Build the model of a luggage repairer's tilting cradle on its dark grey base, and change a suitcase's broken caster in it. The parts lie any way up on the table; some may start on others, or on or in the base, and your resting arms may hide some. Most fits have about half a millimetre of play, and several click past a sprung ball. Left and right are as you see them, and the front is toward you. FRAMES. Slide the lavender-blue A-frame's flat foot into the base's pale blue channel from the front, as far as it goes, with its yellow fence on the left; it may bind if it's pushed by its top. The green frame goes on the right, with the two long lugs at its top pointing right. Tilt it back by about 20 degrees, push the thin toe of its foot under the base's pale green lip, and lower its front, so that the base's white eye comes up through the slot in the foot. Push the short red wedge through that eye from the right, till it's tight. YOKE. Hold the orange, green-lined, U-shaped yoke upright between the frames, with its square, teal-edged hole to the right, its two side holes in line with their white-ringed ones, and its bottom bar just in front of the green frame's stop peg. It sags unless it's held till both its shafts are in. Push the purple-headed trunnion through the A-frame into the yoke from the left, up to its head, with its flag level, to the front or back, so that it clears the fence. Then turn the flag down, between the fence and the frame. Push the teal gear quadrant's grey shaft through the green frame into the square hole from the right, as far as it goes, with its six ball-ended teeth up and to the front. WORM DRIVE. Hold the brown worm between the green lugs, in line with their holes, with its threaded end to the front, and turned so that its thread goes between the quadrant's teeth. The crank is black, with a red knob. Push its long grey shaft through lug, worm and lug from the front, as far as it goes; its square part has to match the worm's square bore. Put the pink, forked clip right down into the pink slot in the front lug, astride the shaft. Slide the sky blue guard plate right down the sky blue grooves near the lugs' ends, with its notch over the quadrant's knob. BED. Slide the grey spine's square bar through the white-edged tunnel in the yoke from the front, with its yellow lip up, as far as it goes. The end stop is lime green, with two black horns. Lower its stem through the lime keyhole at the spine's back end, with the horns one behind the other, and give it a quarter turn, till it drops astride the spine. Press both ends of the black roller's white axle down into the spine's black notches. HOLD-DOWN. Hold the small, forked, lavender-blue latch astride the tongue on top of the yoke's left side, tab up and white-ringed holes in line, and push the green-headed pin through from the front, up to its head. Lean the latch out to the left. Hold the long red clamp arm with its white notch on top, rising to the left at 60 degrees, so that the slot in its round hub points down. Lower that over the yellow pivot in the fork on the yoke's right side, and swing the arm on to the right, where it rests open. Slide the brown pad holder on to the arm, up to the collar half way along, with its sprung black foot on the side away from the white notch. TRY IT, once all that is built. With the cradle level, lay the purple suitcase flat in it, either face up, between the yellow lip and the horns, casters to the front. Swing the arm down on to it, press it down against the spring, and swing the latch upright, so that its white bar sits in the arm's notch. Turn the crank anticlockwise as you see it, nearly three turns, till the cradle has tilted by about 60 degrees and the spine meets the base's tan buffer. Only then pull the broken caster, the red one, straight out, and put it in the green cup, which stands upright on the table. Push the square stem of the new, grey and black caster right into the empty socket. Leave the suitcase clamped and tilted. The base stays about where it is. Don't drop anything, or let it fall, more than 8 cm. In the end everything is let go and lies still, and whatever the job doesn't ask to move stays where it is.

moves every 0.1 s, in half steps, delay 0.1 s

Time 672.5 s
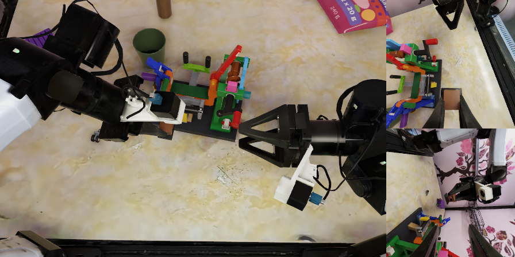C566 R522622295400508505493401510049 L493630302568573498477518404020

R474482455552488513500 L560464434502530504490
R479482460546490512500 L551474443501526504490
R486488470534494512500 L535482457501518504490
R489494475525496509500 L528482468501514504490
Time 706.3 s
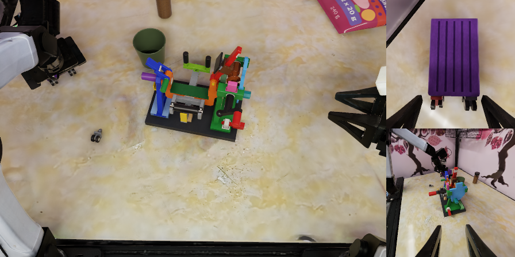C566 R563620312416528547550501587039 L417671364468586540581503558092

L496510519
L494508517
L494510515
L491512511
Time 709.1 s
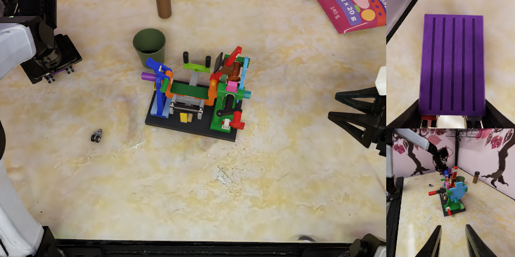C566 R563620312417529547550502587039 L416671366471588537582504557078

L497460508512498502490
L497472506508498501490
L497488504
L497500504
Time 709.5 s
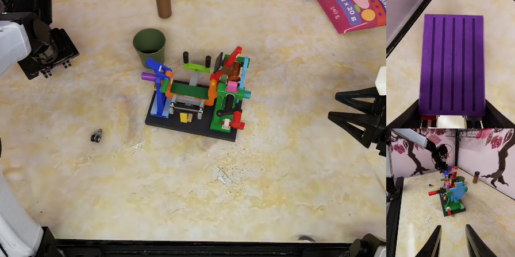C566 R563620312417529547550502587039 L416666367471586541582501557078

L496504502
L496504502
L496504501
L496504501
L498504502
L498504500
L498504500
L500506500
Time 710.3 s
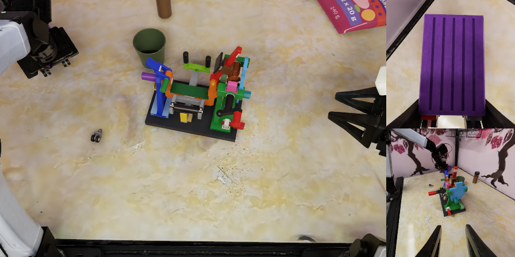C566 R563620312417529547550501587039 L416665367470586541582501558078

L500506500
L500506500
L500506500
L500506500
L500506500
L500506500
L500506500
L500504500
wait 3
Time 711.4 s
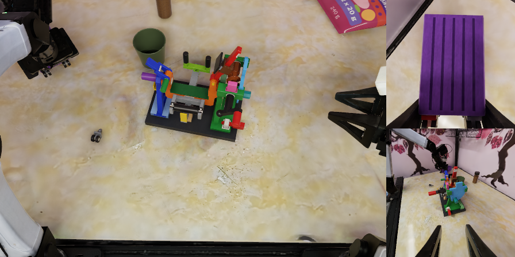C566 R563620312417529547550501587039 L415666367470586541582501558078

hold
L514490498498504500490
L530482496494506501490
L550464500492512501490
L566452500490514501490
R500500500 L560464494490514499490
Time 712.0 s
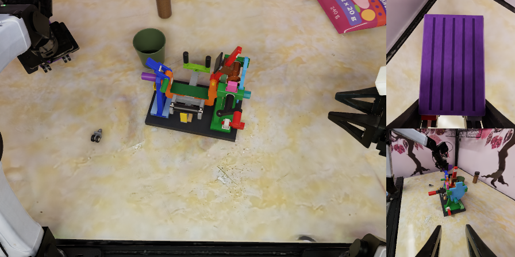C566 R563620312417529547550501587039 L418661369470586542583501556078

L559466486488514500490
L558468478486514500490
L564456482486514500490
L572448481488516500490
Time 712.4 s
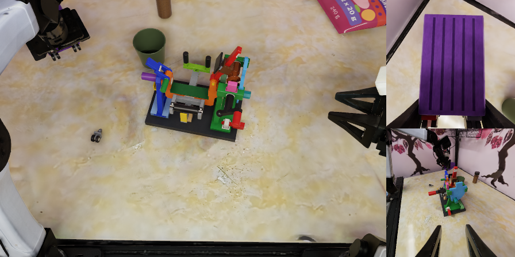C566 R563620312417529547550501587039 L427653371473586543586502550078

R500500498 L576448476488518500490
L573454468486518502490
L568456463486516502490
L568456461486516502490
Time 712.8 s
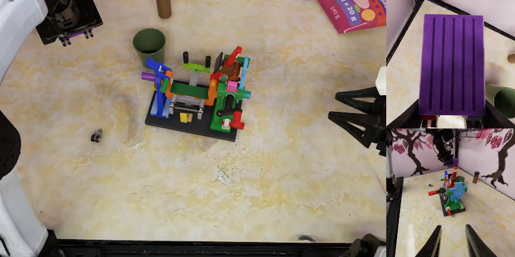C566 R564620312417529547550501587039 L438641371477586546590501543078

L567454457486516502490
R500502498500500498500 L565454453488516502490
L562454448488516502490
L559456444488518502490
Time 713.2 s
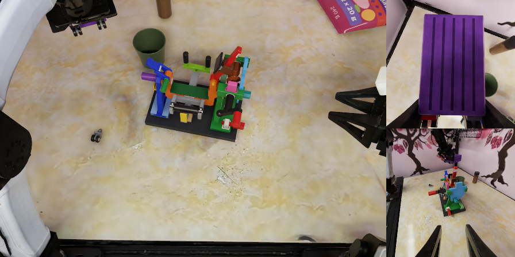C566 R564620312417529547550501587039 L449631368481586547594501535078

L563458441490518501490
L569466439492520501490
L572470436492522501490
R498500498 L576476436494522501490
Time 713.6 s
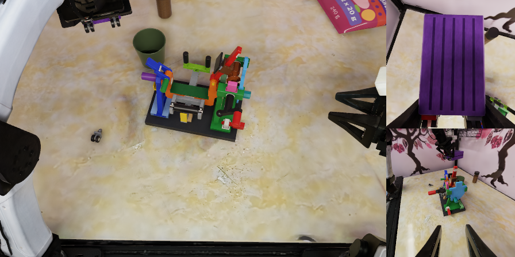C566 R564620312417529547550501587039 L459624363486587548597502526078

L579470439500522498490
R496500499 L579472439502522498490
R496500499 L579480437501522496490
L574488434503522496490
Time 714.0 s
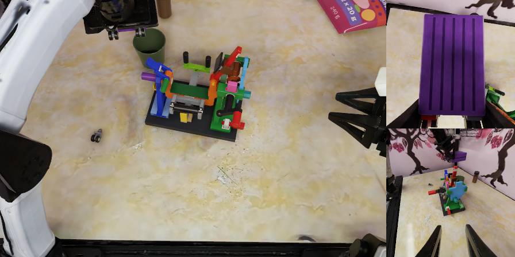C566 R564620311417529548550500587039 L473623356491587548599502514078

L572498434501522496490
R498504502 L550496453503516496490
R498504502 L551498455505516495490
L552504447503518496490
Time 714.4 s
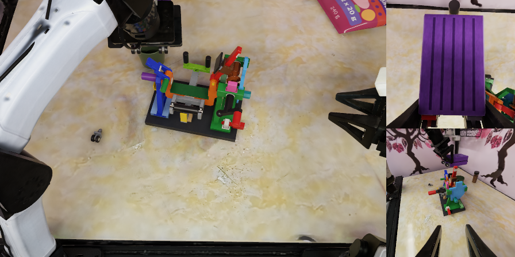C566 R564620311417529548550501586039 L484625348497587548600502503078

L558508434503522496490
L546498448503518494490
R498500498 L543500444503518494490
L541504442503518494490
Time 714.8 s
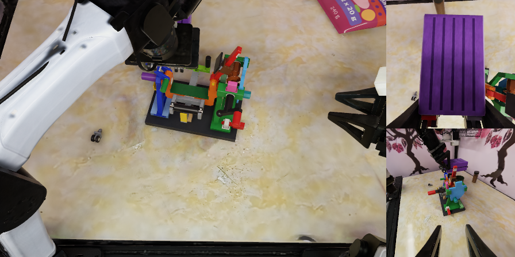C566 R563620312417529548551501586039 L492629341501588548600503494078

L542512434501518496490
L542508438501518494490
L532508450503514494490
L519508459503510494490
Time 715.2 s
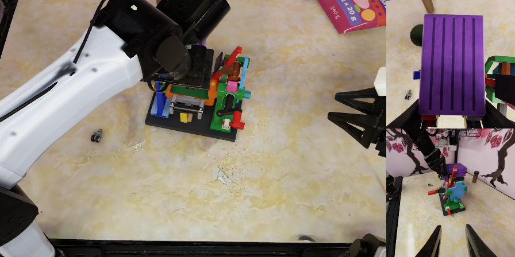C566 R563620312417529548550501586039 L498633333505588547599503485078

L510508464501508496490
L510504470501508496490
L507504475501506496490
L503504477501506496490
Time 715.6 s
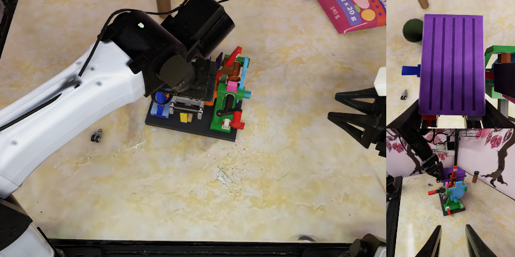C566 R563620312417529548550501586039 L499636330506588547598503483078

L499504478
L499498480
L499498480499504496490
L499500480
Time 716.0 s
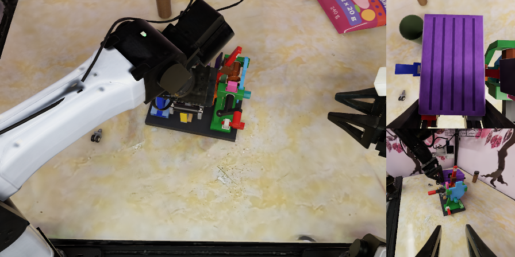C566 R563620312417529548550501586039 L499639329506588547598503482078

L499498478
L497496478
L499490480
L499490480
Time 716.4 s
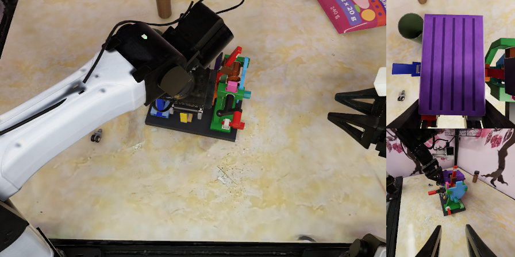C566 R563620312417529548550501586039 L499640329506588547598503482078

L499490480
L499490480
L502490482
L502494488
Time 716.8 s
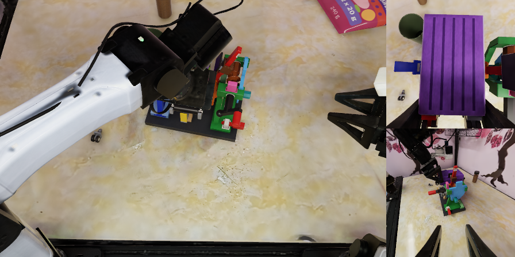C566 R563620312417529548550501586039 L499639328507588548598502482078

L501502492
L499508496
L500506498
L500504498
